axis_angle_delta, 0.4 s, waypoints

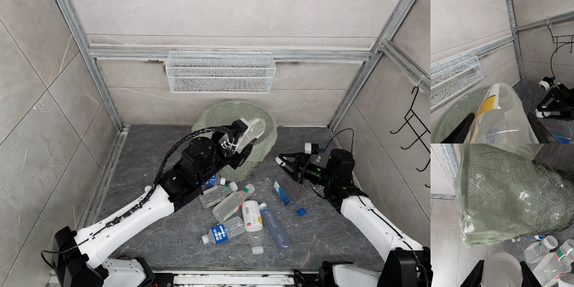R 349 -174 239, 61 75 -23, -3 -27 -96, 39. L 311 -15 413, 73 -68 -1, -66 -71 -24, 56. Camera -115 74 874, 65 -1 -76, 0 -100 1

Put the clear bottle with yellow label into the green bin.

right position: 4.8 -5.9 -7.8; rotation: -0.78 -0.63 0.02 26.8; gripper: 0.0
left position: 10.3 0.7 -2.4; rotation: 0.06 0.93 0.37 20.3; gripper: 1.6
